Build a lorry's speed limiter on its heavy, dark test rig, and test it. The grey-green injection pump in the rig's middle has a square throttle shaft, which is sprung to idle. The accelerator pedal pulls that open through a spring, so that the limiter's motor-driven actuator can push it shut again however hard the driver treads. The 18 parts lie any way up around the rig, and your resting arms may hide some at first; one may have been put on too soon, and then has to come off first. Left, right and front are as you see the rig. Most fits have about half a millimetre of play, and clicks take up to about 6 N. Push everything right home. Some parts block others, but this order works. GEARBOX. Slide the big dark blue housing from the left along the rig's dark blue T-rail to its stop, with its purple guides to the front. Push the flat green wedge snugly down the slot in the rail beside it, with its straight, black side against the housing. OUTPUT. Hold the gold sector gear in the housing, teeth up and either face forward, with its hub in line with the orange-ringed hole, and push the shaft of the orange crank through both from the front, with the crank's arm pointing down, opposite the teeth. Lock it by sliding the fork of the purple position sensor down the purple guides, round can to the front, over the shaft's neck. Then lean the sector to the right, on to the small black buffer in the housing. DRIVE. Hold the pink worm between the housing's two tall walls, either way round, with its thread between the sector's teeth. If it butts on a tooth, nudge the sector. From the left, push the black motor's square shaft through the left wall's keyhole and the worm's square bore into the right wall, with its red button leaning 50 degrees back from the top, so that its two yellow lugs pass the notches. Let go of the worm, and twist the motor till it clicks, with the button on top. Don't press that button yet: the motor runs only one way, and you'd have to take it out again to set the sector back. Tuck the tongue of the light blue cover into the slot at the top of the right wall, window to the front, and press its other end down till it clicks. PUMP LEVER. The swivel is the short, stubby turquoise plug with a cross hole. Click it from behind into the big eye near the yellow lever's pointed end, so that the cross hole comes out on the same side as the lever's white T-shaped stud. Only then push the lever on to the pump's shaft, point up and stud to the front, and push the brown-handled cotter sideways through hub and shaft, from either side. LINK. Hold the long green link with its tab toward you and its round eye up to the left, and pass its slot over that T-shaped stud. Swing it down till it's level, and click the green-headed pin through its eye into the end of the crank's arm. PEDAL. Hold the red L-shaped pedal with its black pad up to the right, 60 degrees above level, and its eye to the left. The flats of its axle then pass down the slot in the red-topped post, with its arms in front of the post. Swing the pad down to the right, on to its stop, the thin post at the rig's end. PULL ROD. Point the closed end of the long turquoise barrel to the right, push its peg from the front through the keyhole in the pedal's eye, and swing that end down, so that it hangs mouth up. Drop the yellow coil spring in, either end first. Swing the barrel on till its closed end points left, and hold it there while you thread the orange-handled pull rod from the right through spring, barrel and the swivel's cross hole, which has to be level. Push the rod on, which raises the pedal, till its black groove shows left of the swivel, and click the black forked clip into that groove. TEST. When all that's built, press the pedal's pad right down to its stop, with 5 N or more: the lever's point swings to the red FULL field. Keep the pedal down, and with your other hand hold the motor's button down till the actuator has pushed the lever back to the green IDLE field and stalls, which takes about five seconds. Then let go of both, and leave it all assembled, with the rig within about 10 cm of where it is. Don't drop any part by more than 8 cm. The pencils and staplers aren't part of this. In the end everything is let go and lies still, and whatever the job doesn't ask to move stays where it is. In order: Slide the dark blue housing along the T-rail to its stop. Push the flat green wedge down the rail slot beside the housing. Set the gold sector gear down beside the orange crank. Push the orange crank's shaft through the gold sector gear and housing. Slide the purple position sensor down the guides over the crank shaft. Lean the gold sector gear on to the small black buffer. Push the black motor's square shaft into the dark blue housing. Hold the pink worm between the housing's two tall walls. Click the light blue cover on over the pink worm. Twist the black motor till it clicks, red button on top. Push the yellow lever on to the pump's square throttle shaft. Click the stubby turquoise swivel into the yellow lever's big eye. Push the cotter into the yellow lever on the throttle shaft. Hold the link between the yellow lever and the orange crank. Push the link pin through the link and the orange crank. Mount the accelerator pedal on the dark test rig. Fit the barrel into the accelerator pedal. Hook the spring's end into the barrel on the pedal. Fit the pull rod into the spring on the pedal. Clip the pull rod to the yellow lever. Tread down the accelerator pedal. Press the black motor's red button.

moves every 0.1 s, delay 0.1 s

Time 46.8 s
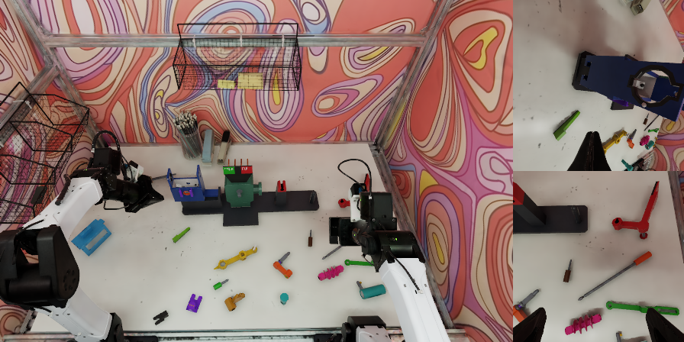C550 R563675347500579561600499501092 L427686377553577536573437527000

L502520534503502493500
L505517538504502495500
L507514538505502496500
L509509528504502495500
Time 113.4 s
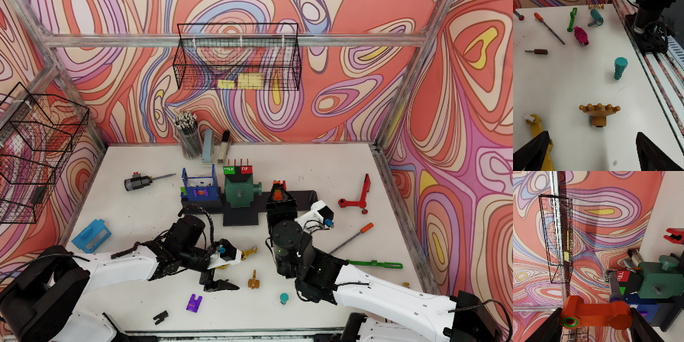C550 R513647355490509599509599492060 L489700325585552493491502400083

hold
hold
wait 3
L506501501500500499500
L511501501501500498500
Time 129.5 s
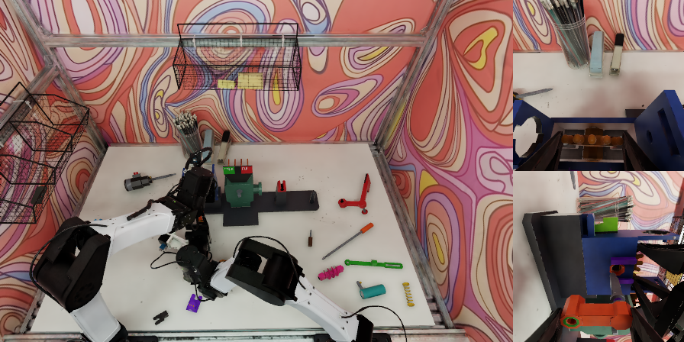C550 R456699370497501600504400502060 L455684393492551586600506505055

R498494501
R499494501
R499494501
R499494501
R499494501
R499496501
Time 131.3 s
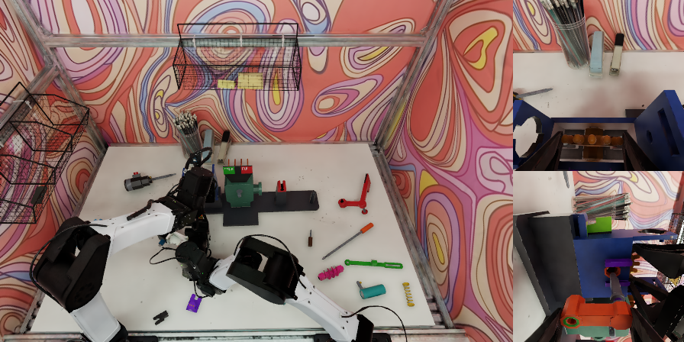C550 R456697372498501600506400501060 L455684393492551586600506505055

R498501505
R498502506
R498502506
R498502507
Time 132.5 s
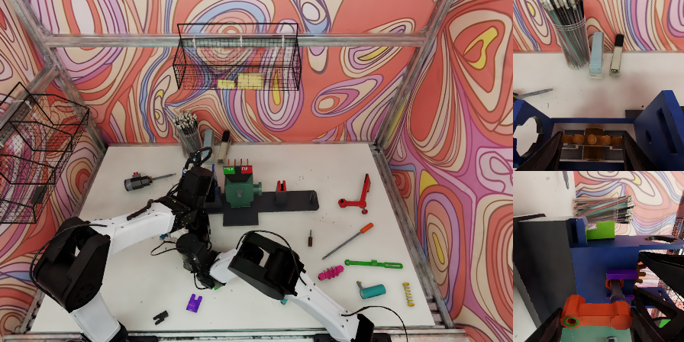C550 R455697377497502600504400502060 L455683393492551586600505506055

R499501511
R499501512
R499501511
R499501510
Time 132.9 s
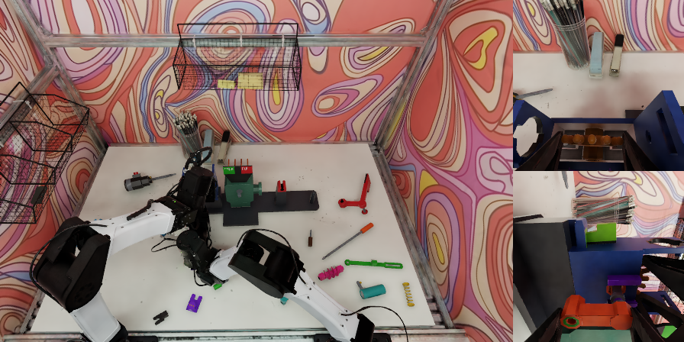C550 R455697379497502600504400502060 L455683393492551586600505506055

R499501511
R499501510
R500500511501500502490
R500500512
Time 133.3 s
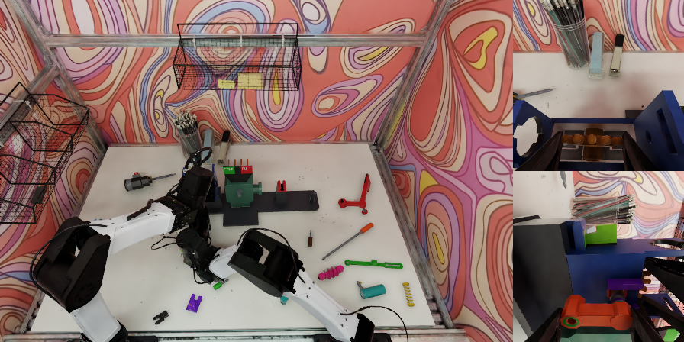C550 R455697381497502600505400502060 L455683393492551586600505506055

R500500510
R499500507
R499500507
R499500507
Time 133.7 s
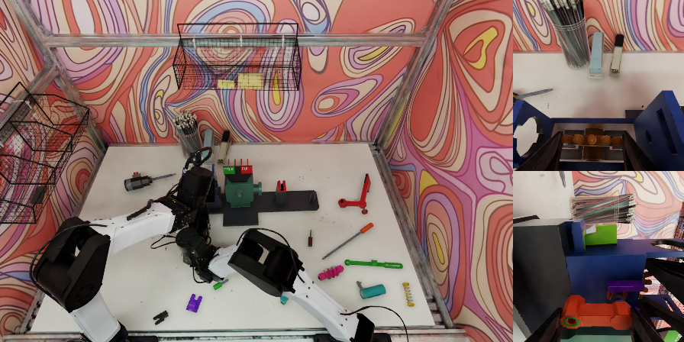C550 R455697381498502600505400502060 L455683393492551586600505506055

R499500507
R499500507
R499500506
R499500506
R500500500500500500490
hold
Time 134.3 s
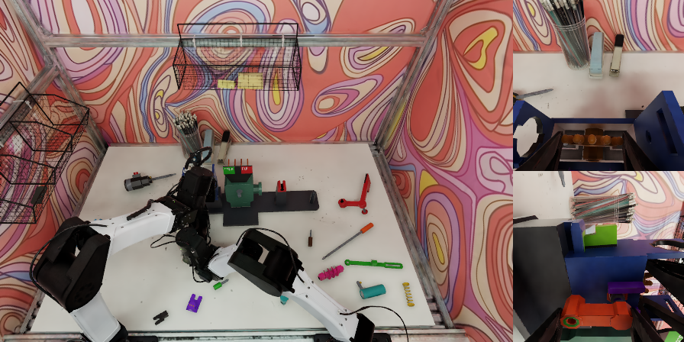C550 R455697382498502600505400502060 L455683393492551586600506505055

hold
hold
L500500500500500500514
L500500500500500500505
L500501499
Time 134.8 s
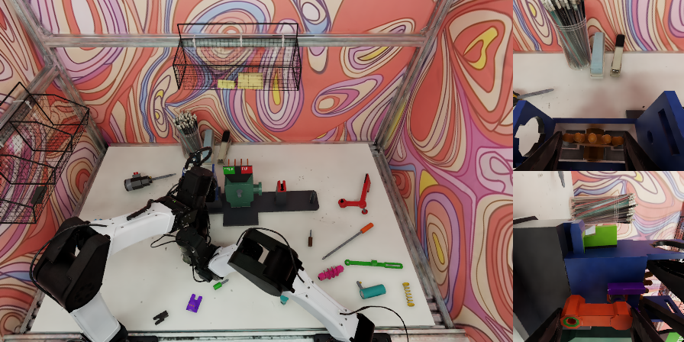C550 R455697382498502600505400502060 L455683393492550586600506506058

R500500498 L500502499499500500500
R500501498 L500499492
R500500498 L499495486498500501500
R500501498 L500489478
L500483472
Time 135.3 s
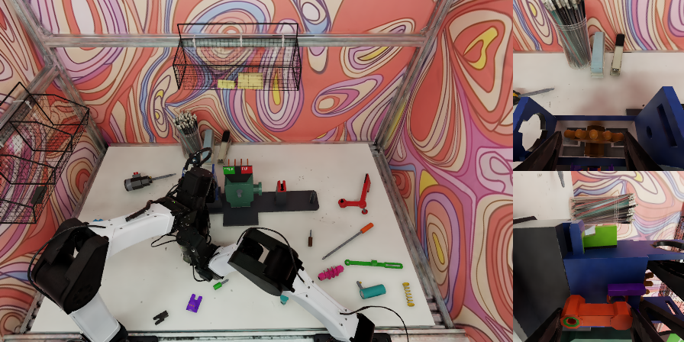C550 R455697383498502600505400502060 L455682392492551586600506505059

L500481474499499500500
L498483478499498500500
L495493485499497502500
L493500490498497503500
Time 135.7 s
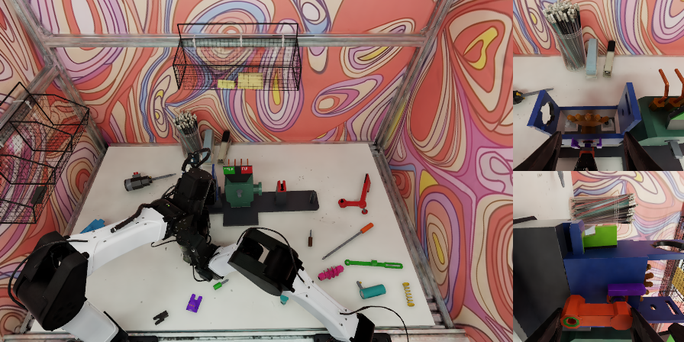C550 R455697383498502600505400502060 L458675386496549587600502503059

L493504494498497503500
L493504495498497503500
L493504495498497503500
L493504495498497503500
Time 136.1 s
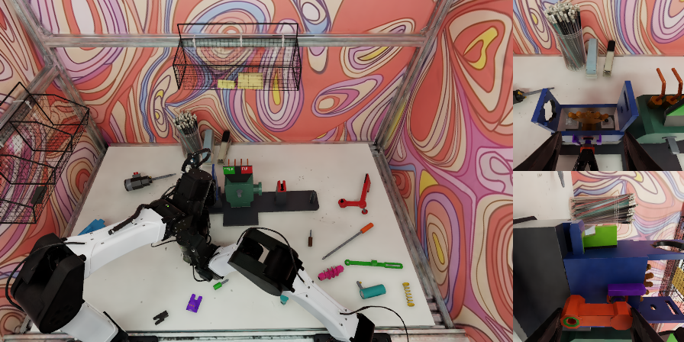C550 R455697383498502600505400502060 L458674385496549587600503503059

L494503496498497502500
L497501497
L498499498
L500498499
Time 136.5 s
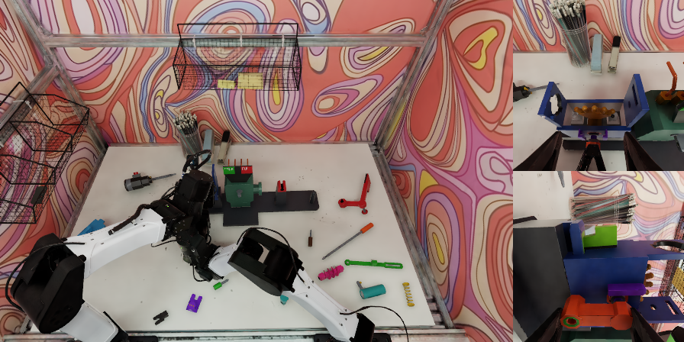C550 R455697383498502600505400502060 L456676384493551586600505505059

L500497501
L501497501
L501498501
L501498501
L501498501
L501498501
L501498501
L501498501
L501498501
L501498501
L501498501
L501498501
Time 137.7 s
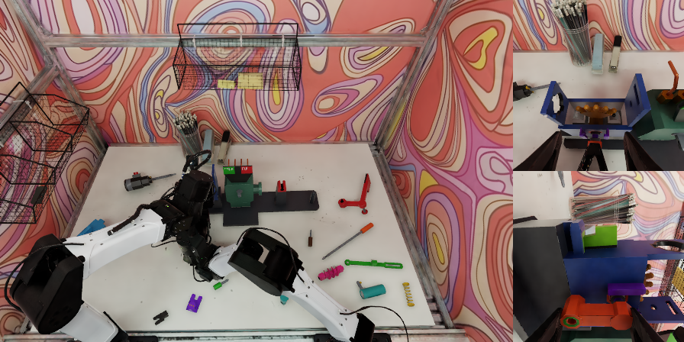C550 R455697382498501600505400502060 L456676383492551585600506506059

L501499501
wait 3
R503500505504501500490
R506500511507501501490
R504506510503504499490
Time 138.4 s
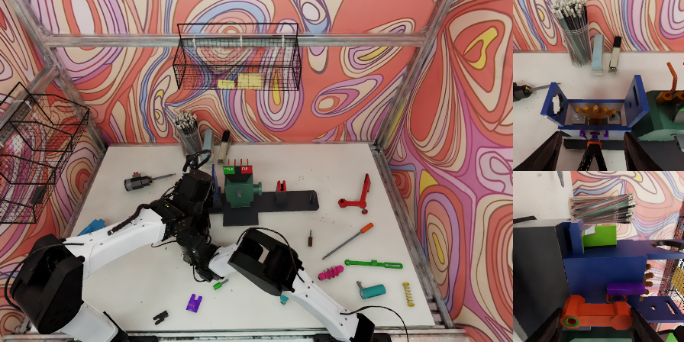C550 R455697382498500600505400500060 L456675384492551586600505506059

R502510509497507497490
R502504512493504498490
R502500513491500500490
R504493513495495500490
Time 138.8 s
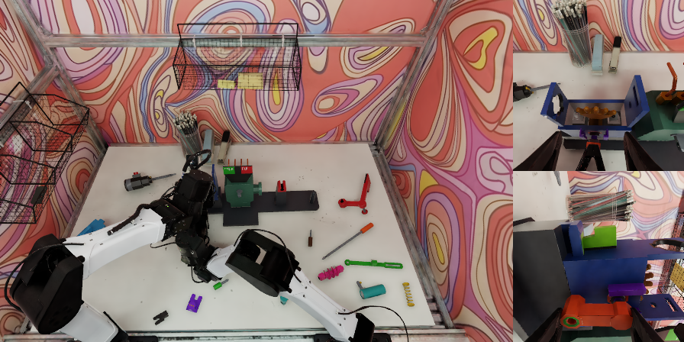C550 R454697382501500600508400500060 L456675384492551586600505506059

R506487513499491500490
R510489514504493500490
R512490513508497500490
R511497512507504498490
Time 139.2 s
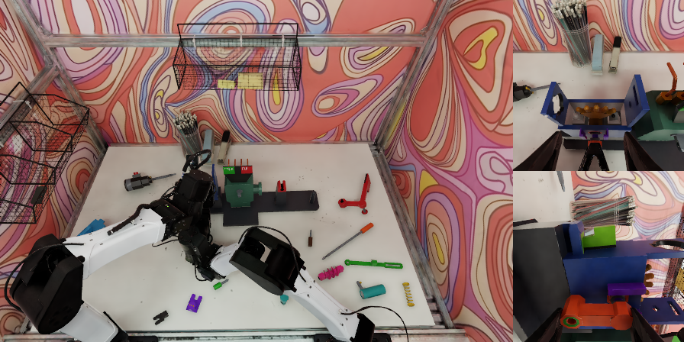C550 R455697383494502600507400502060 L456675384492551586600505506059

R510504510506509498490
R506507510501511499490
R504509510495511498490
R504502511493506499490
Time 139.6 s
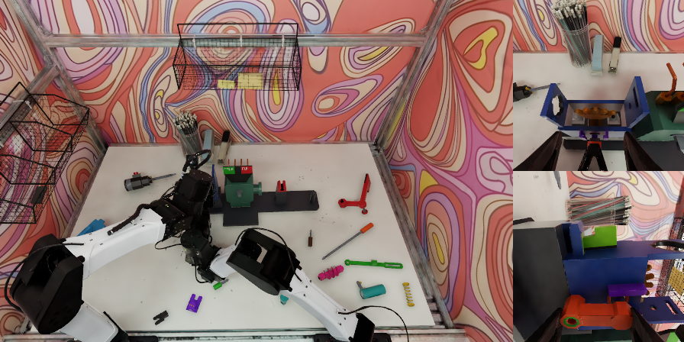C550 R455697383497498600506400498060 L456675384492551586600505506059

R503496511492502501490
R502494508497498500490
R500493504502495499490
R499497503502495498490
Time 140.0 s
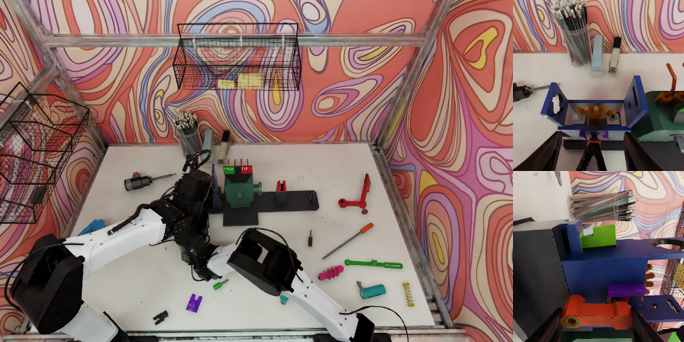C550 R455697383500501600508400501060 L456675384492551586600505506059

R498500501501496497490
R498499502500498498490
R497499502
R498499502
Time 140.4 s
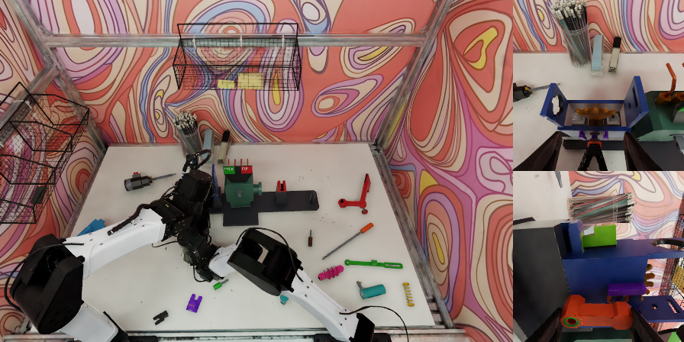C550 R455697383498500600507400500060 L456675384492551586600505506059

R498499502
R497499502
R497499502
R498499502
R498499502
R498499502
R498499501
R498499501
hold
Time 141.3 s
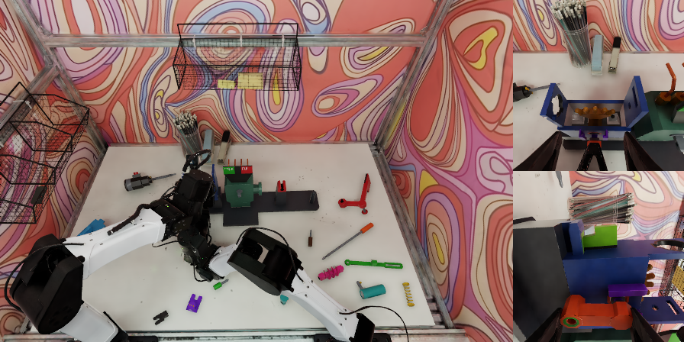C550 R455697383498500600506400500060 L456675384492551586600505506059

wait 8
R499499499500500500528
R499500498500500500528
R500499498500500501519
R501496498
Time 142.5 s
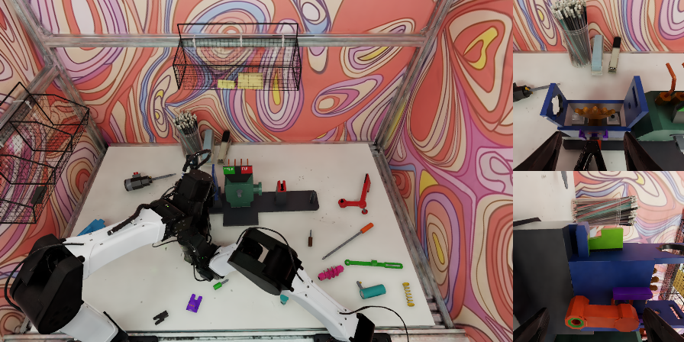C550 R454698383497502600504400502086 L456675384492551586600505506059

R502495498502502503500
R503494498502502504500
R503493492502503504500
R503492487502503505500
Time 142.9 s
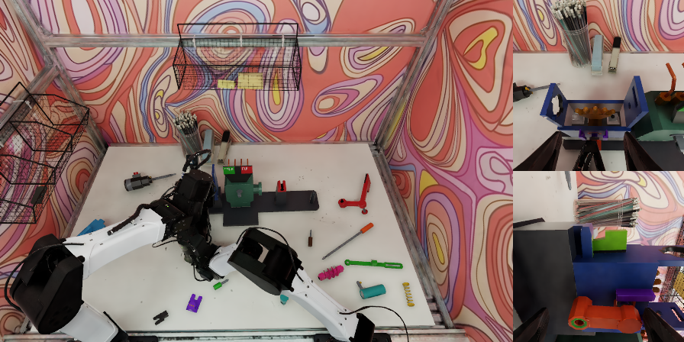C550 R454699383496502600503400502087 L456675384492551586600505506059

R504492482502503504500
R504492477502502504500
R502491474502501504500
R501490476501500503500
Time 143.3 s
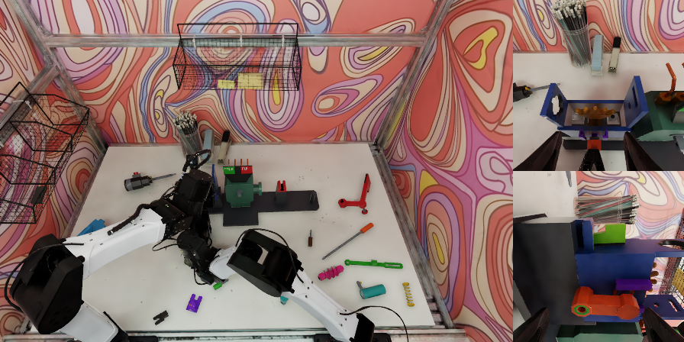C550 R455699380497502600503400502087 L456675384492551586600505506059

R502490484501501503500
R503491490501502503500
R504493494501502503500
R504496495501502503500
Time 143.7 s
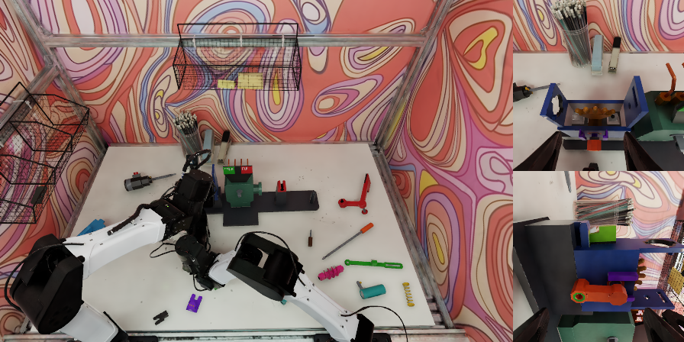C550 R454697376496502600503400502087 L456675384492551586600505506059

R503496495501502503500
R503496495501502503500
R502496495501501503500
R501496496
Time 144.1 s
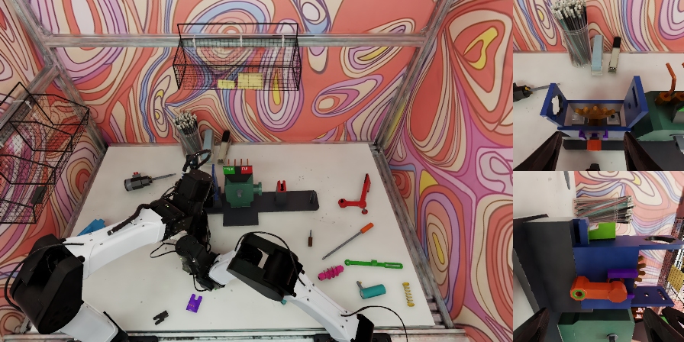C550 R455697376497501600504400501087 L456675384492551586600505506059

R500496497
R500497500
R500500500
hold
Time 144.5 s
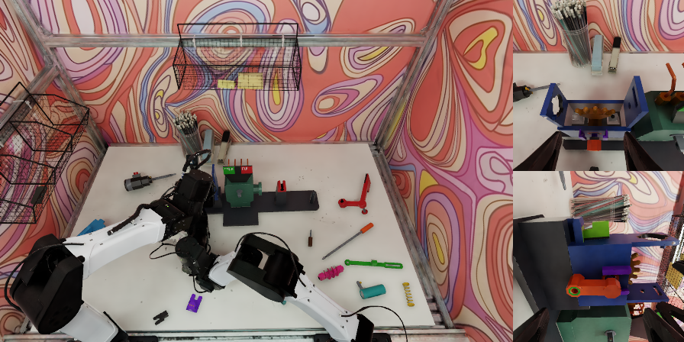C550 R455696375497500600506400501087 L456675384492551586600505506059

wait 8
R500500500 L488494496498502502500
R501499500501500501500 L475488493495503504500
R510500492500501502500 L461473486495503503500
R519500483500502503500 L449459482497501502500
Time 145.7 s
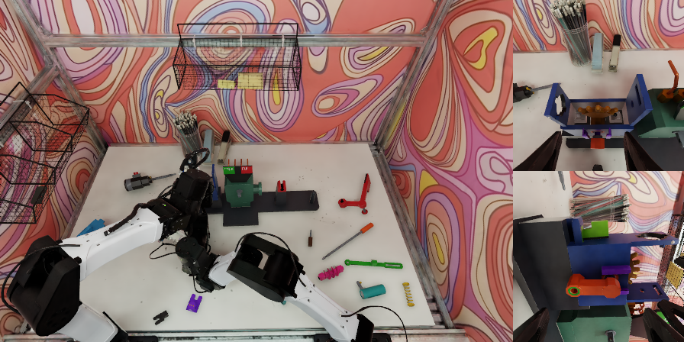C550 R455696375497500600507400500087 L453674383493553585600507504059

R535504475496504505500 L451459468
R545502472493506509500 L457467457498501502500
R562497478487511516500 L470489443495504506500
R575495484482516521500 L478510434492507510500
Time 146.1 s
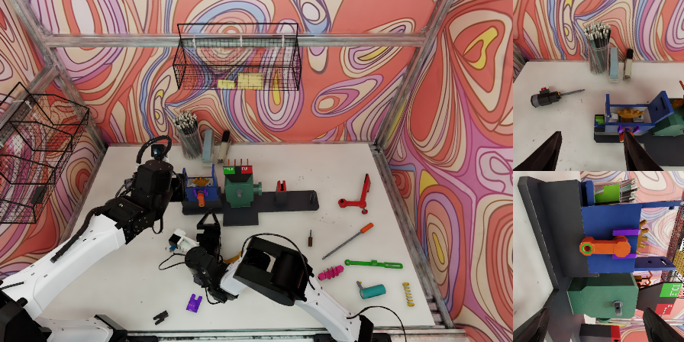C550 R467699366500506600509401506087 L438657375493549587600504505059

R582490488478520528500 L493530439487516519500
R587490489476523532500 L506538448484524525500
R588494490474524533500 L519544461481533532500
R588500486472522533500 L526551466479539537500
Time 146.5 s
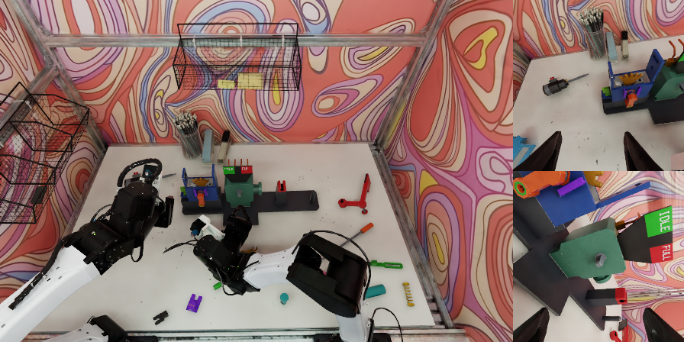C550 R488687363510524597543412518087 L437660358499555584598518489059

R585505480472520532492 L528552466479543538500
R581508475473517531492 L526553464480545538500
R577512471472515529487 L522551461481547537500
R574514469472513528491 L519549459481548535500
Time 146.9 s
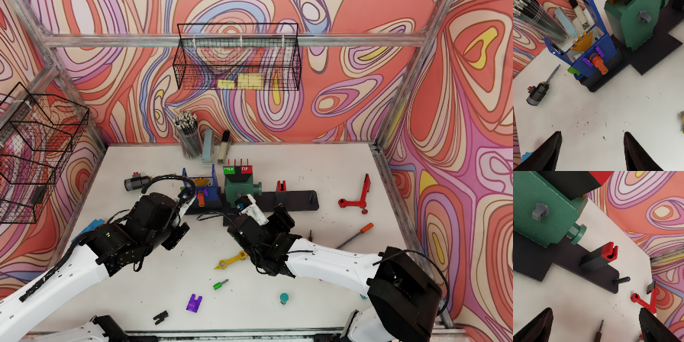C550 R514680360514548586577440521078 L447672350509571570573543447059

R570512467472510528487 L516547456482549534490
R566512464472507528491 L513546453482550532490
R562508466474506528483 L510544450482551530494
R557505467476504528487 L507542448482552528500
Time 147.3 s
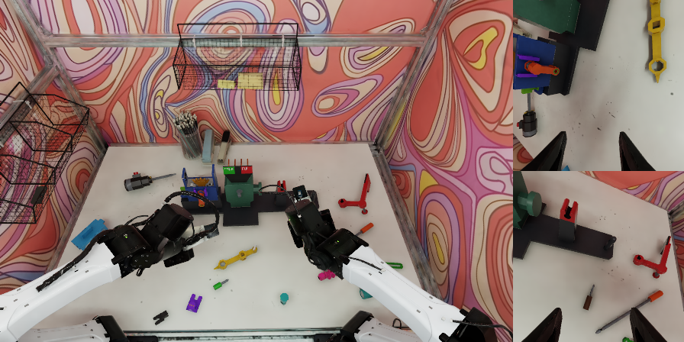C550 R540676354507567574596474514060 L454684340514584553524549416050

R554503476482506521493 L503539446482552527500
R549495486488508515500 L500537445481553525500
R524493493493501508500 L496534444481553524500
R504494497496496504500 L492532443480553522500
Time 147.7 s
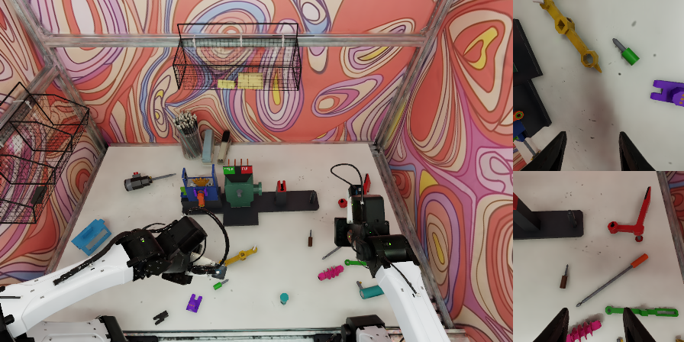C550 R564675348506577564600497495050 L458693327514594532468535412050

R492500497496492502500 L488529443480551520500
R494501498496494501500 L485526444480549519500
R496500499497496500500 L485522453482539516500
R497499500498497500500 L485518461485530513500
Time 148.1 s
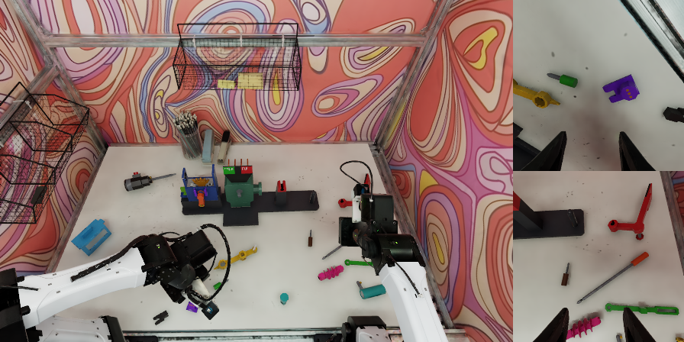C550 R564675347501578563600500498050 L459700315508599513425515436050

R499498501 L484512472489518510500
R499498501 L485508479491511507500
L485507483492505506500
L485506485493503506500
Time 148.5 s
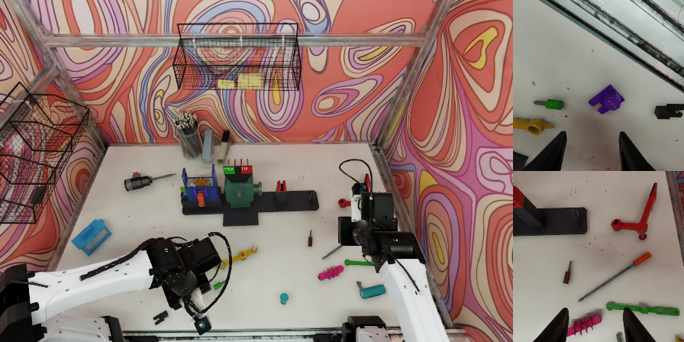C550 R563674347500579562600500500050 L459702310505600507414508450050

L485507485493502506500
L485507485493501506500
L487505487494501505500
L491503491496500503500
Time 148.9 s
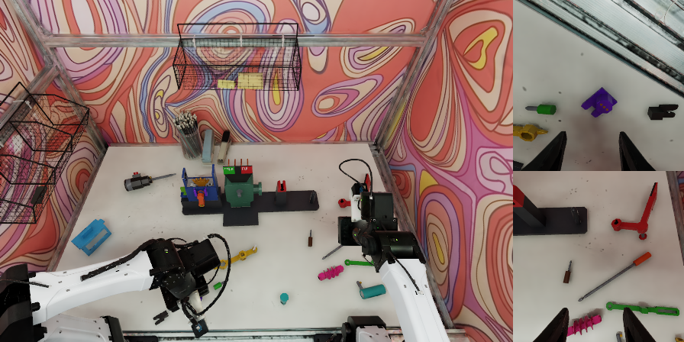C550 R563674347500579562600500500050 L458703309503600504413505452050

L496501495
L498500498
hold
hold
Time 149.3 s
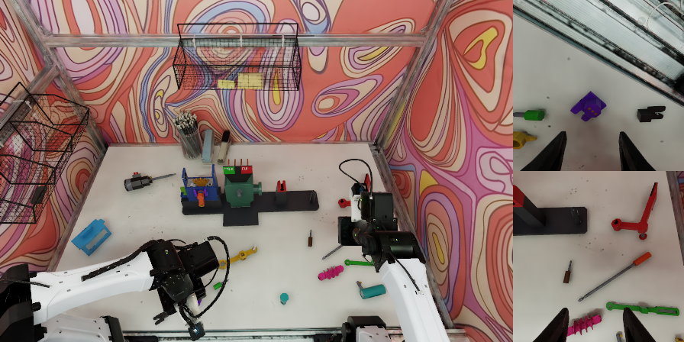C550 R563674347500579561600500500050 L455703306500600500412500452050

hold
L504504503502500498500
L507509505502500497500
L507514505502500497500
L508517506503500497500
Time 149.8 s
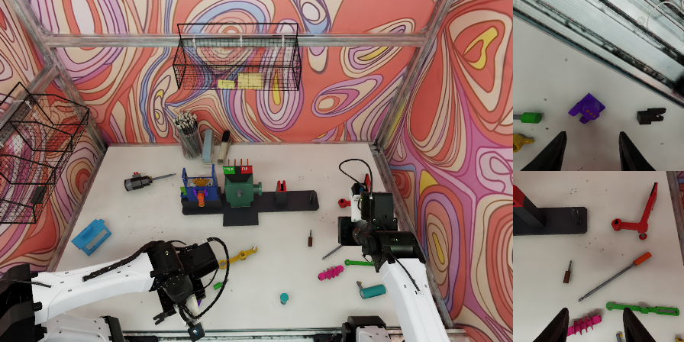C550 R563674347500579561600500500050 L455705306500600500412500452050

L507518505
L506517504502500498500
L506513505
L506510505502500499500
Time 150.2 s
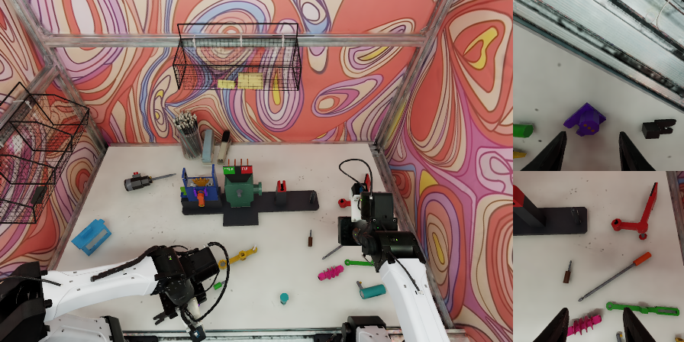C550 R563674347500579561600500500050 L455710306500600500412500452050

L506509505
L505509504
L504510504
L504510504
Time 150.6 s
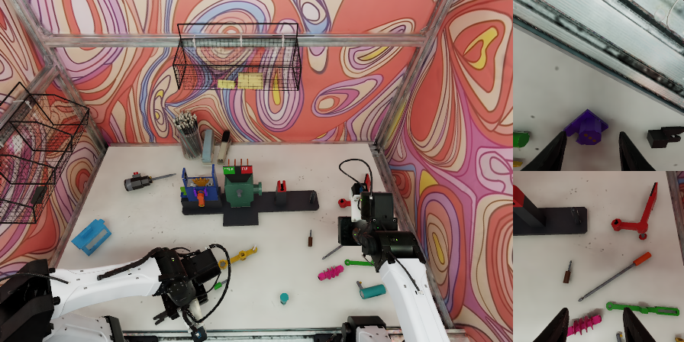C550 R563674347500579562600500500050 L455713306500600500412500452050

L503509504501499499487
L502507503501499500487
L502505503501499500493
L503503503
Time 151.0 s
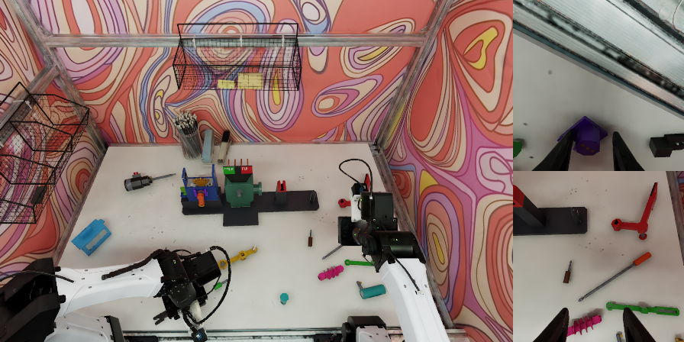C550 R563674347500579562600500500050 L455715306499600500412499452037

L503502503
L503502503
L503502503
L503502503
L502501503
